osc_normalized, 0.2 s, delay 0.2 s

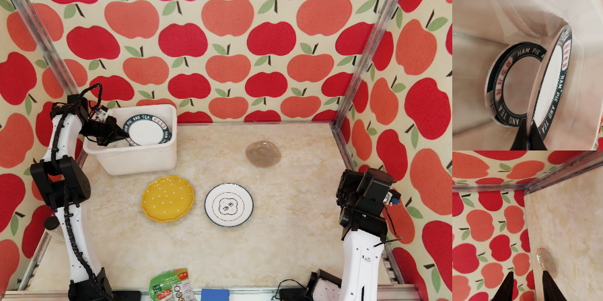R 288 -413 220, 86 -22 -46, -45 11 -89, 32. L 540 331 150, 39 -58 -72, 16 -72 67, 5. Camera -140 -54 858, 64 0 -76, -1 -100 -1

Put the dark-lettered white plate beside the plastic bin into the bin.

[0.000, 0.000, 0.000, 0.000, 0.000, 0.000, 0.30, -0.003, -0.002, -0.018, 0.000, 0.007, 0.000, 0.99]
